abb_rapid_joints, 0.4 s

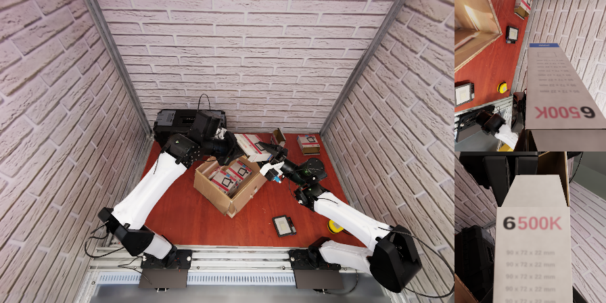R joints 30 67 42 43 -29 -57, 289 -48 387, 48 84 26, 25 -42 87, 49. L joints -36 85 103 -52 29 -76, 274 4 396, 29 -82 -49, 25 -43 86, 3. Camera -128 71 893, 63 -1 -78, 0 -100 2
T_ROB_R: MoveAbsJ [30.5,66.9,41.6,42.7,-29.5,-56.7], vmax, fine, tool0;
T_ROB_R: g_MoveTo 48.6;
T_ROB_L: MoveAbsJ [-35.8,85.4,102.7,-51.9,29.2,-76.4], vmax, fine, tool0;
T_ROB_L: g_MoveTo 2.6;

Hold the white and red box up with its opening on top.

T_ROB_R: MoveAbsJ [30.4,66.9,41.6,43.0,-29.4,-56.7], vmax, fine, tool0;
T_ROB_R: g_MoveTo 35.2;
T_ROB_L: MoveAbsJ [-35.8,85.5,102.6,-51.5,29.2,-76.3], vmax, fine, tool0;
T_ROB_L: g_MoveTo 1.0;
